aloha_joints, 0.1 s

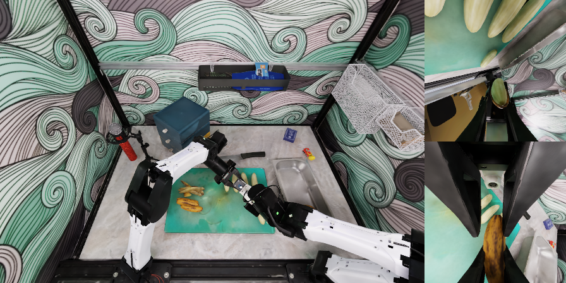R joints 52 72 38 -12 27 -13, 261 -88 123, 74 22 -63, 60 -64 48, 25. L joints -33 120 97 -58 57 -68, 278 -49 147, -39 -74 -55, 61 -65 45, 29. Camera -58 58 799, 65 0 -76, 0 -100 0
[-0.581, 2.091, 1.693, -1.015, 0.988, -1.195, 0.31, 0.910, 1.264, 0.658, -0.203, 0.471, -0.229, 0.27]

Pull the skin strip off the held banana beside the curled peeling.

[-0.603, 2.068, 1.657, -0.941, 0.985, -1.255, 0.31, 0.910, 1.264, 0.658, -0.203, 0.471, -0.229, 0.26]
